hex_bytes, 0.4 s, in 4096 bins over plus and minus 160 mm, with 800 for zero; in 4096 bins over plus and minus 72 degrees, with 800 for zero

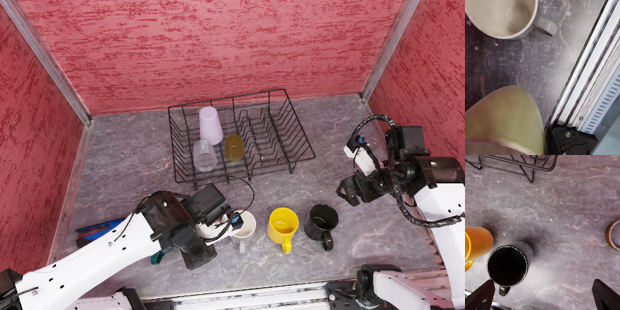R 307 647 344, -20 90 38, 90 2 43, 94. L -84 683 189, 14 99 3, 44 -4 -90, 8. Camera 854, -2 83 56, 100 2 0

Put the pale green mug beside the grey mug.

80C7E87FF8067FC7EA00F91E6C66CB86B7EC480FFF
